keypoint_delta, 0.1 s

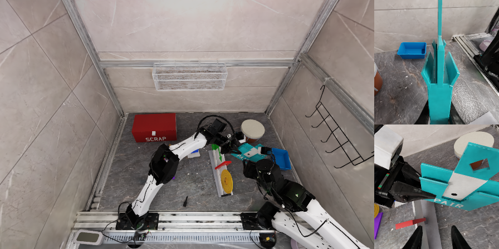R 290 680 327, -10 57 82, 95 30 -9, 39. L 270 717 412, 86 42 -28, -29 -5 -96, 17. Camera 901, 0 77 64, 100 0 0

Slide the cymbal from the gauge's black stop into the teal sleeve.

R482507493482539459468532470 L499499499505502515495500483
